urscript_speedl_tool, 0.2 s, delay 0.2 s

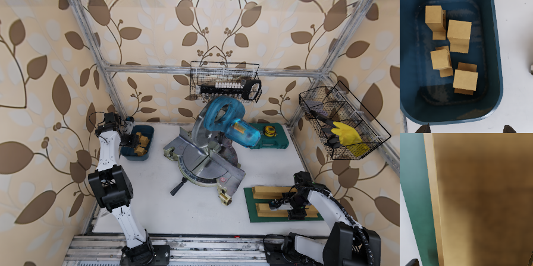R 439 870 264, 1 100 0, 0 0 100, 74. L -342 734 559, 7 88 47, 99 -1 -14, 57. Camera 909, 1 76 65, 100 -2 0

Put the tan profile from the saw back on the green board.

speedl(in_tool([-0.004, 0.004, -0.149, -0.03, -0.01, 0.00]), a=5) # right
rq_move(56) # right
speedl(in_tool([-0.001, 0.001, -0.001, 0.00, 0.00, 0.00]), a=5) # left
rq_move(100) # left
